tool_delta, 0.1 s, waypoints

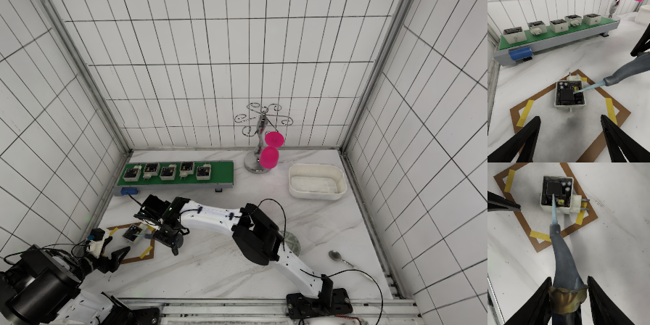R -296 782 365, -40 90 15, 34 0 94, 50. L -477 806 335, 39 48 78, 89 -1 -45, 86. Camera 860, -2 74 67, 100 2 0

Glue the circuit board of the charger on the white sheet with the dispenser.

R477523451500511500480 L500501500500501499501
